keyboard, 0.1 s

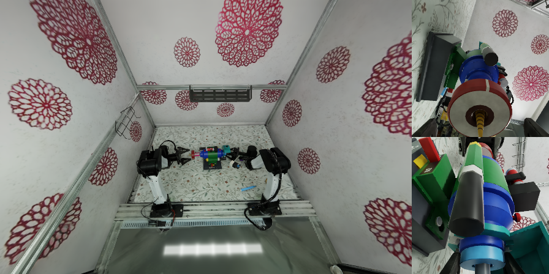R 154 773 497, -96 6 26, -1 -98 19, 39. L -130 775 479, 98 0 18, -6 -94 33, 82. Camera 878, 0 76 65, 100 0 0

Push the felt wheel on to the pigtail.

R> x39
